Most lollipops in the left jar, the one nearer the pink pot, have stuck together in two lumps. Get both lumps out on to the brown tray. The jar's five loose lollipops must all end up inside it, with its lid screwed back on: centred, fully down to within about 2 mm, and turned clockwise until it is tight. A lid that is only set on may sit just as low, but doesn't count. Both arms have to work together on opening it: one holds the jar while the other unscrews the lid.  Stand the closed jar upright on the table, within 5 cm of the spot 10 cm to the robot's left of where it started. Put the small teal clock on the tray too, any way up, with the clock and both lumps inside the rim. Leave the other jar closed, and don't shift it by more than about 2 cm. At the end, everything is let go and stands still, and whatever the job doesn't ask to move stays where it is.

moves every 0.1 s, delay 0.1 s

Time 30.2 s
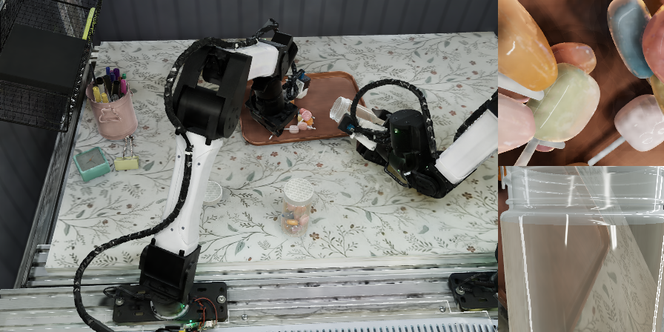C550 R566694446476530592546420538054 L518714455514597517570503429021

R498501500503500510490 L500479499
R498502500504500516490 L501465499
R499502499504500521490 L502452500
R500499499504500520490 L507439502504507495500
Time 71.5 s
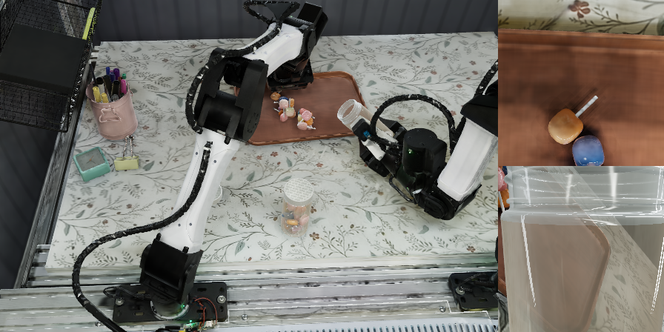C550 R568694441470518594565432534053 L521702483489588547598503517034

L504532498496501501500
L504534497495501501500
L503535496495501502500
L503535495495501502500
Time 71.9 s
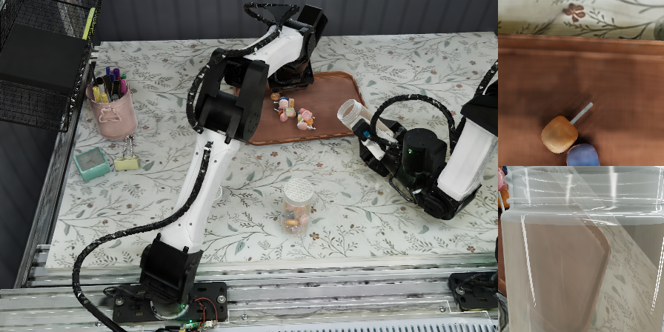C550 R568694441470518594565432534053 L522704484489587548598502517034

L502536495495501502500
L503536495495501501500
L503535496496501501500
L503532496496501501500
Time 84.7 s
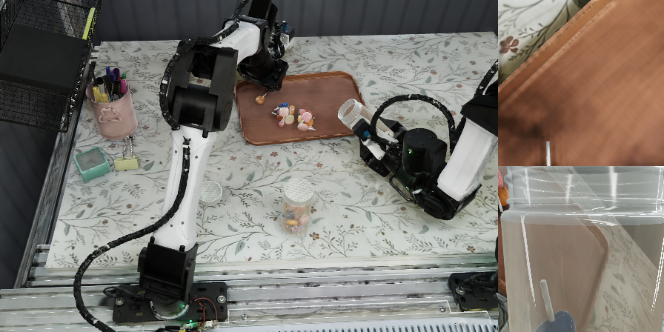C550 R568694441470518594565432533053 L516702483528586542581503441034

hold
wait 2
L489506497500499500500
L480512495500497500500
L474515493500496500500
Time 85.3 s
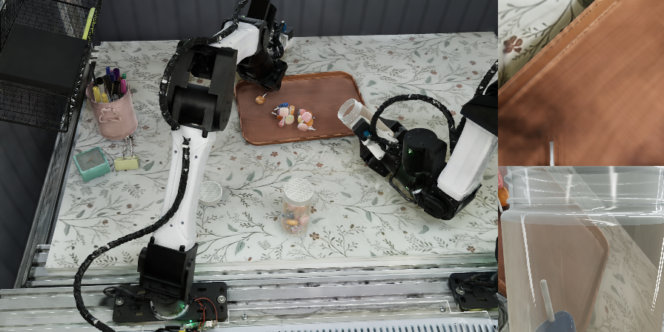C550 R568694441470518594565432533053 L515704483527587542581503442034

L480501497502497500500
L492488504506499499500
L502483507507501498500
L505486504506502498500
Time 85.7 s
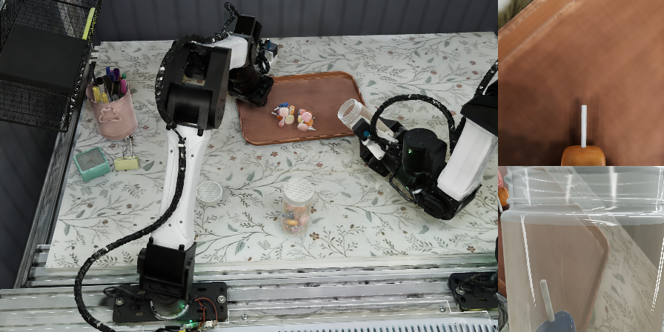C550 R568694441470518594565432533053 L508713481524589539584501445034

L504488502505502499500
L504490501504502499500
L503492500504502499500
L503494499503501499500
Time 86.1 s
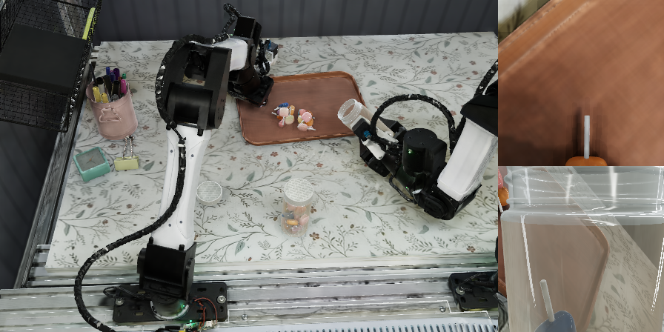C550 R568694441470518594565432533053 L508713482525588541584502445034

L503497498
L503497497
L502500495
L502503494
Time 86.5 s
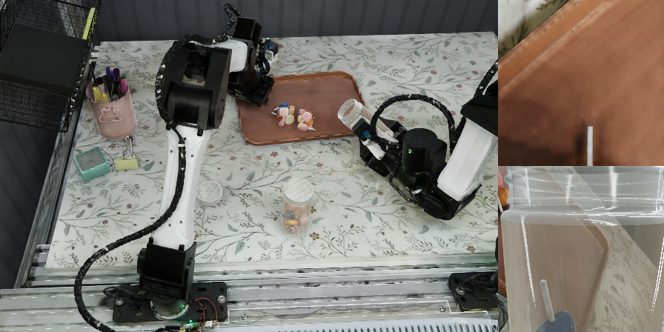C550 R568694441470518594565432533053 L509713483525586544584503445034

L502505494
L502505493
L501505491
L501505491497502501500
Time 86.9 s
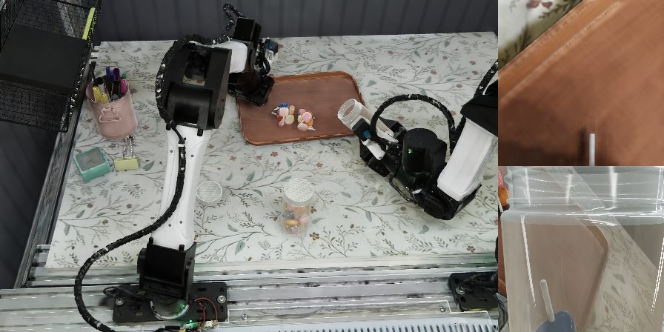C550 R568694441470518594565432533053 L509713484526585546584504445034

L501505491497502501500
L501505490497501501500
L501505490497501501500
L501505491497501501500
L500505491497501501500
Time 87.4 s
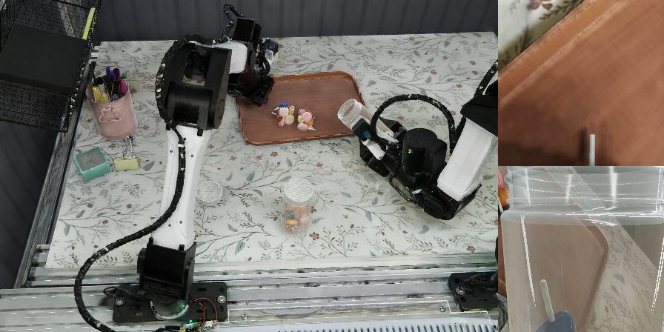C550 R568694441470518594565432533053 L509713484526585546584504445034

L499505491497501501500
L499505492497501501500
L499504493496501501500
L499504493496501501495
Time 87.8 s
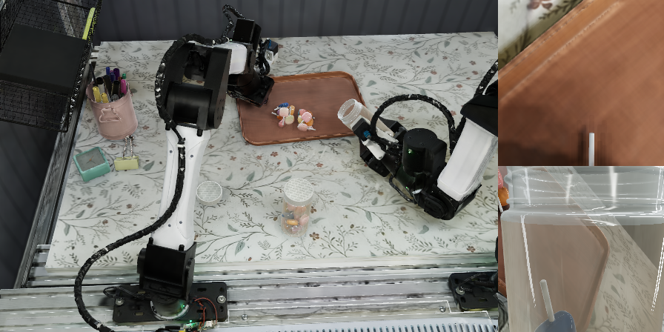C550 R568694441470518594565432533053 L509713484526585547584504445034

L499503494497501501495
L498502494497500501492
L498502496497500501492
L498502496498500501492
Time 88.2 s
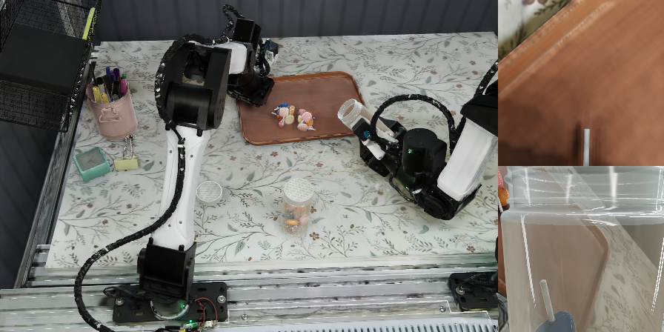C550 R568694441470518594565432533053 L509713483526585545583504445026

L499502497498500501492
L499502498498500500492
L499502498498499500492
L499502498498499500495
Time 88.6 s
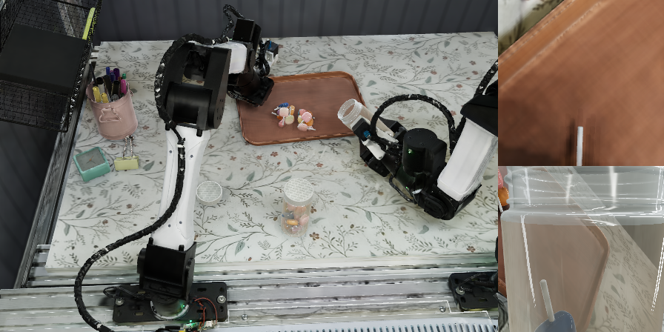C550 R568694441470518594565432533053 L509713483526585545583504444020

L500502498498500500495
L500501498498500500506
L500501498
L501501499
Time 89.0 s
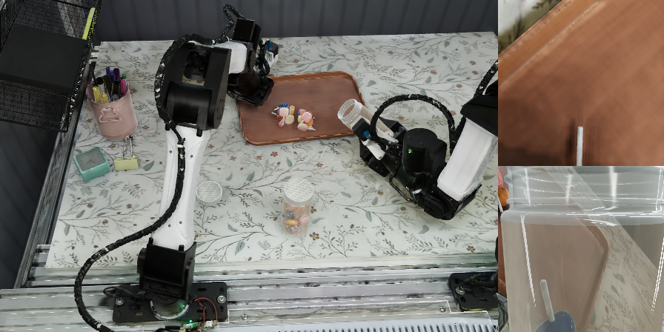C550 R568694441470518594565432533053 L509713483526586544583504444020

L500501500
L501491500
L501480502
L502465503
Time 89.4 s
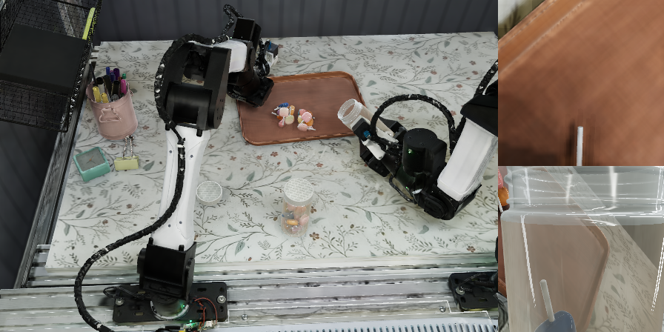C550 R568694441470518594565432533053 L508713481525587542583503444020

L503449506504500499500
L513433503507502495500
L523418501509505491500
L538413489510509486500
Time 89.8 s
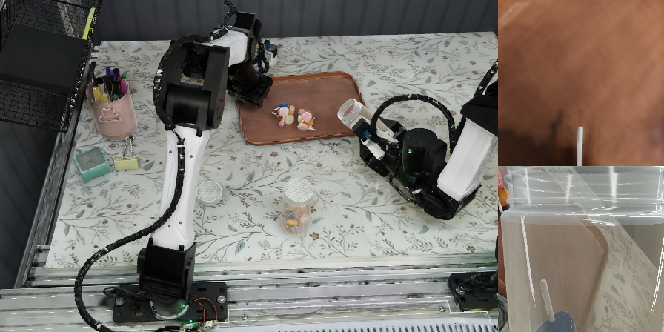C550 R568694441470518594565432533053 L507709476523592532583499444020

L553414479509513481500
L560424469508514479500
L562436464506514478500
L557451464505512480500
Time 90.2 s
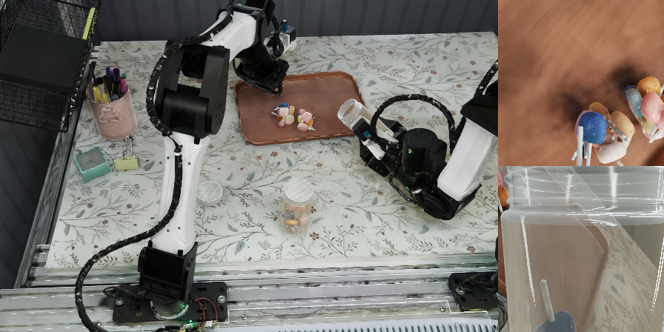C550 R568694441470518594565432533053 L520691465537589527576489436020

L554459468505510481500
L551463473507508483500
L550463476509506483500
L546463486511504484500
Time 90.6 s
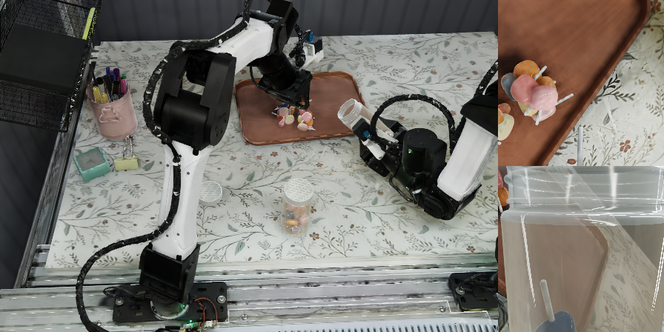C550 R568694441470518594565432533053 L533688449548586516567476430020

L542464494512503485500
L536468506513501486500
L530473511512500488500
L527476513512500488500
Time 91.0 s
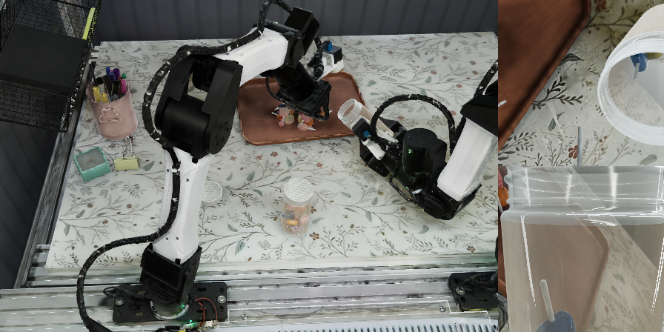C550 R568694441470518594565432533053 L542687441552584513564472428020

L527477515513500489500
L527481515512500490500
L527483515512500490500
L525483515512500490500
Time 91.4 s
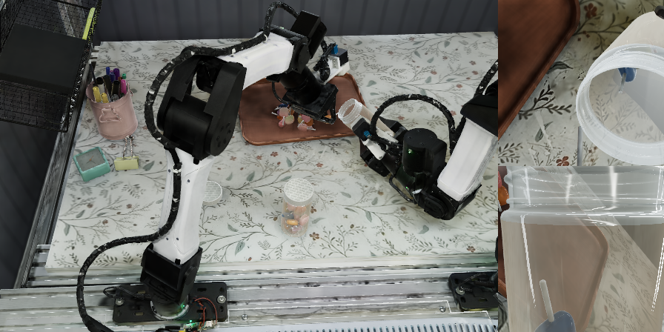C550 R569694442471517594565432533053 L545688440553584514564472428020

L526484514512501490500
R498499499 L524483514511502491500
R497498499 L523481513511502491500
R497498499 L523481513511503491500
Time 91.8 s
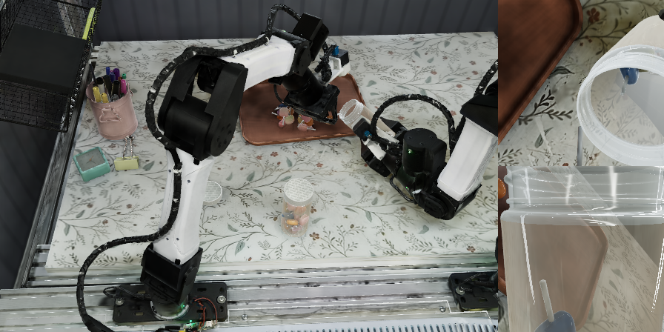C550 R569695442472518594565431532053 L546688441553583516565472429020

R497498499 L523481513511503491500
L521481514511502491500
R500502499 L519481516511502491500
R501503499 L518481516510501491500
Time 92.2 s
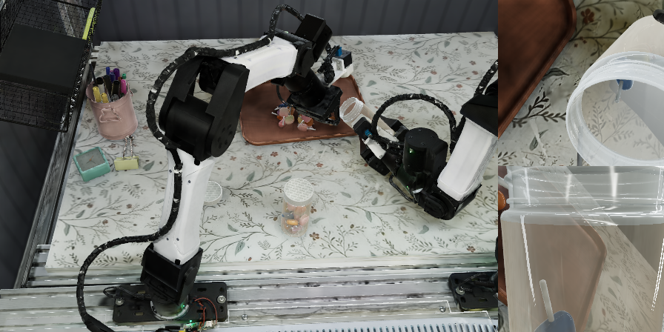C550 R568693442470516594566432532053 L547688440553583516564473428020

R501504499 L517482515510502491500
R500505499 L516482514509502491500
R500505498 L515483514509501492500
R499506498 L514484513508501492500
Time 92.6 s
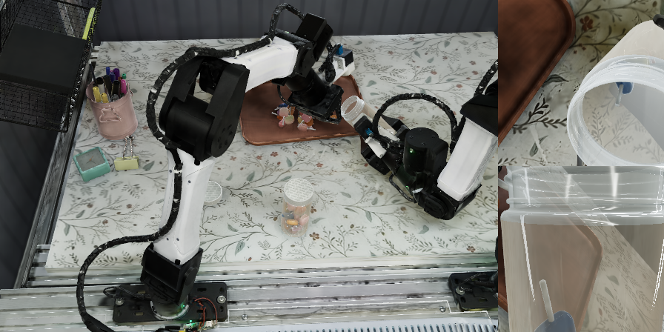C550 R569693442472515595567432531053 L548688441554582517564473428020

R498506497498498498490 L513485512508501493500
R497506497498497498490 L512486511507501493500
R497507497498497497490 L511486510507501494500
R496508496498497497490 L510487509506501494500
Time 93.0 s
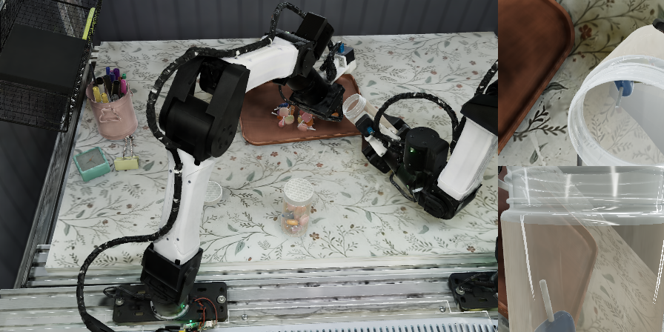C550 R570692443473514595568433529053 L549687442555581519564473427020

R495509495497496497490 L509489508505501495500
R493510495497495497490 L507490507505501496500
R492511494496494496490 L505491505504501497500
R491511493496494496490 L504492505503501497500
